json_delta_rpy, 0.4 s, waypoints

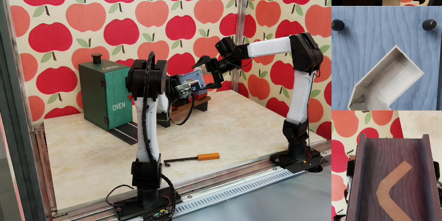R 312 -50 266, 3 96 -29, -25 -28 -93, 92. L 339 1 234, 56 -82 10, -29 -30 -91, 78. Camera -699 577 632, 83 -40 -40, -43 -90 0

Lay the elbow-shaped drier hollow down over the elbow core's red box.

{"right": {"position": {"x": 5.5, "y": 0.8, "z": -7.7}, "rotation": {"roll": -1.2, "pitch": 0.5, "yaw": -1.3}, "grip": 1.00}, "left": {"position": {"x": -0.1, "y": -0.1, "z": -0.2}, "grip": 0.72}}
